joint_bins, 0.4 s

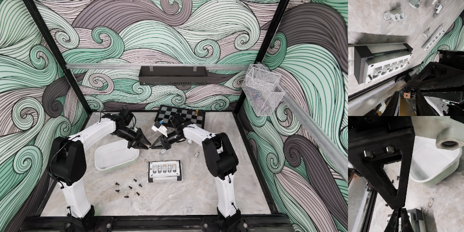R joints 27 119 87 -34 -68 -26, 325 36 155, -28 89 -35, 81 2 -59, 4. L joints -17 109 87 -60 50 -45, 325 65 164, -14 -76 -63, 46 -62 64, 22. Camera -123 -65 854, 69 -1 -72, 0 -100 1

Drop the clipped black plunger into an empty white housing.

128 129 127 130 128 128 0 128 128 126 129 129 128 0
